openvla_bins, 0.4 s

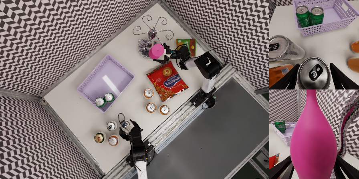R 137 -242 1297, -100 -7 1, 7 -100 -5, 81. L -55 226 1241, -42 -47 77, 80 -59 8, 75. Camera 1382, 0 -14 -99

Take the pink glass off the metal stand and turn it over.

128 128 121 128 129 128 213 128 128 128 128 128 128 214
